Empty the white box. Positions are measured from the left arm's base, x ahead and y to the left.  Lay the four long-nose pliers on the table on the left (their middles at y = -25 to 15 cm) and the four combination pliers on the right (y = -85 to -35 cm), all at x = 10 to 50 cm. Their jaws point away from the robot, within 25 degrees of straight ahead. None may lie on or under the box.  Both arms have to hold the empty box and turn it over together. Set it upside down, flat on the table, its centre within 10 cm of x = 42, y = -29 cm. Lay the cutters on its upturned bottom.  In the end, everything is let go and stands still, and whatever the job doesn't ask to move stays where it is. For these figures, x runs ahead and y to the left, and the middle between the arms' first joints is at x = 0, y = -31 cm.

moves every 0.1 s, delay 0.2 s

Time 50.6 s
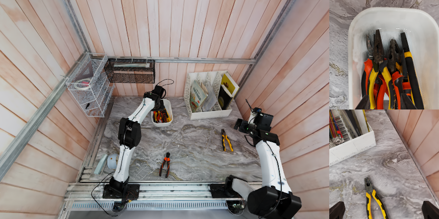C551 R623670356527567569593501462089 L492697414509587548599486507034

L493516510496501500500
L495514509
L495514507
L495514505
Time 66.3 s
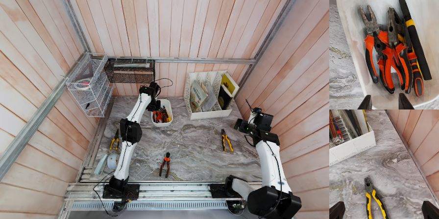C551 R623670356527567569593501462089 L488697404517596523598485491029

L501517489492500502500
L501512492494500501500
L500507496497500501500
hold
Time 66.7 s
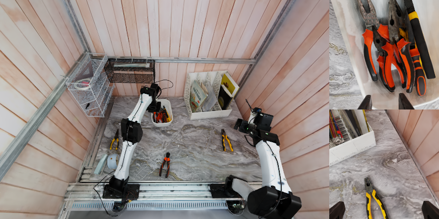C551 R623670356527567569593501462089 L489701401515598516599486492029

L500495500
L500495500
L500495501
L501493502
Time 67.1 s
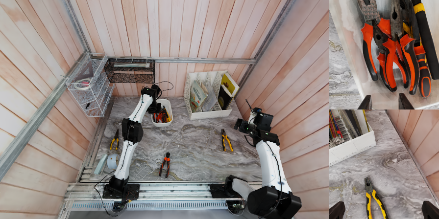C551 R623670356527567569593501462089 L488703400514598514599487492029

L501492503
L500492502
L500492502
L499493501
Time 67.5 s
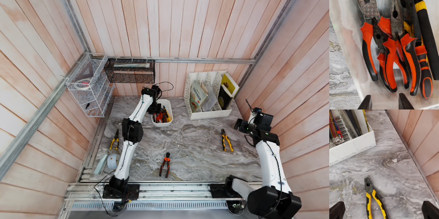C551 R623670356527567569593501462089 L489703400515598514599486492029

L499495501
L499498501
hold
hold
